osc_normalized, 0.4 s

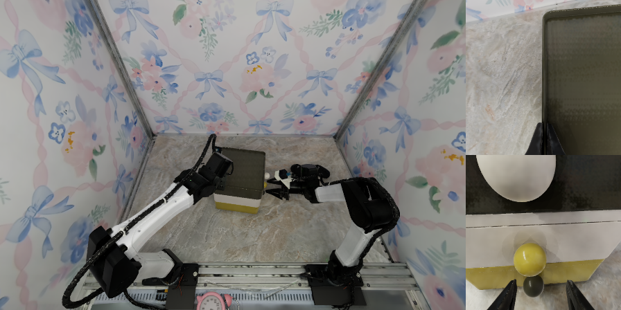R 340 -91 84, 21 93 -31, 98 -22 1, 50. L 307 151 223, 68 -2 -73, -14 -99 -10, 5. Camera -112 85 859, 64 -1 -77, 0 -100 1

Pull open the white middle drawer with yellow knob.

[0.009, -0.006, 0.083, -0.042, 0.021, 0.001, -0.08, 0.000, 0.000, 0.000, 0.000, 0.000, 0.000, 1.00]
